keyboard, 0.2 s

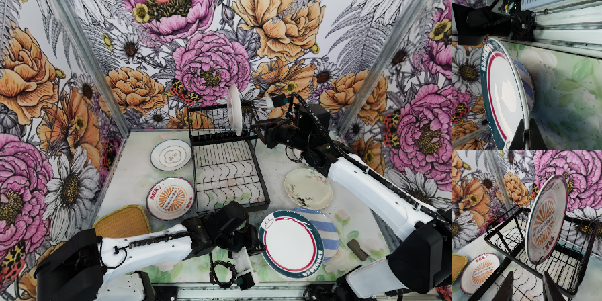R 102 457 491, -72 26 65, 70 18 70, 30. L 109 665 178, 79 61 -7, -61 78 -11, 6. Camera 794, 0 76 65, 100 0 0

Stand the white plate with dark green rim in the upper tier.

L> a2 r1 s1 k1 x6
